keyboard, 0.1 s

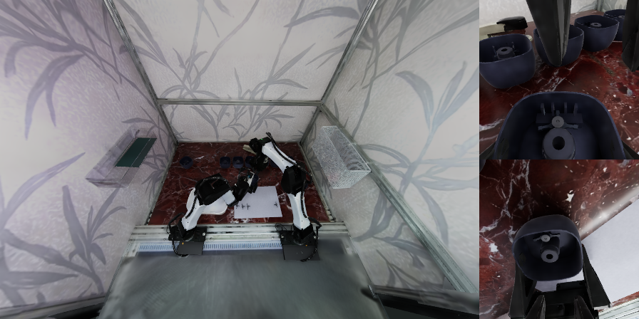R 122 741 495, -9 99 -11, 75 -1 -67, 22. L 99 825 485, 50 31 81, 85 1 -52, 84. Camera 867, 2 78 63, 100 -2 0

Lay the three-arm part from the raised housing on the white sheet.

R> x1 L> d1 r7 s3 e2 x7
